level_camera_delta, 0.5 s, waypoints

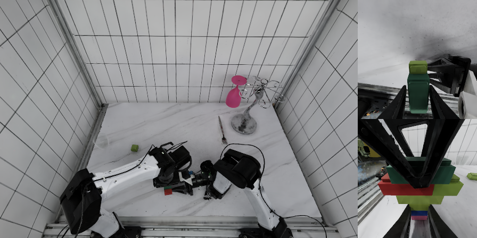R -34 853 315, -98 10 -18, -18 1 98, 31. L -54 783 310, -3 99 14, 99 0 17, 41. Camera 893, 0 76 64, 100 0 0

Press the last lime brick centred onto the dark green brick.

R500499500500500500469 L499469500499500501499
